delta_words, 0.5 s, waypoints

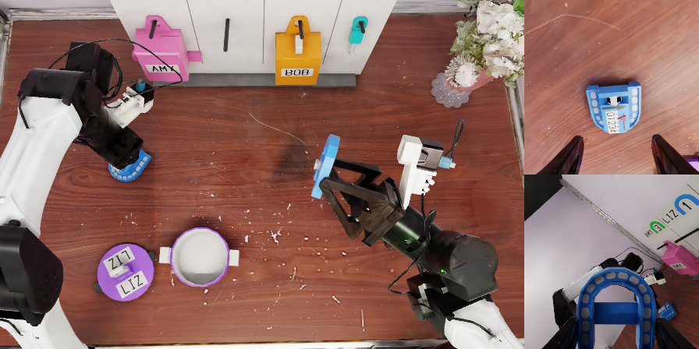R 97 548 137, -80 -23 55, 17 80 58, 66. L -265 778 246, 0 100 0, 80 0 -60, 61. Camera 859, 1 97 24, 100 -1 0

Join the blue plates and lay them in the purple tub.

R right 0 close 40 L left 5 down 51 near 10 ccw 5 tipleft 1 open 1
